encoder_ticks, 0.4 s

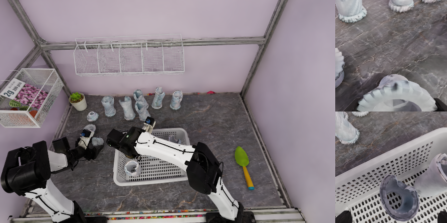R joints 62 123 112 -73 43 84, 305 25 167, 63 -26 -73, -41 -91 -4, 88. L joints 21 104 32 27 43 35, 376 323 34, 73 -46 -51, -54 -84 -1, 69. Camera -116 -50 876, 64 -1 -77, -3 -100 -1
2754,3445,3321,1219,2535,3006,88,2285,3227,2412,2359,2537,2444,69

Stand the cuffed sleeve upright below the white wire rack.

2769,3472,3346,1169,2566,3050,88,2285,3227,2412,2359,2537,2444,28
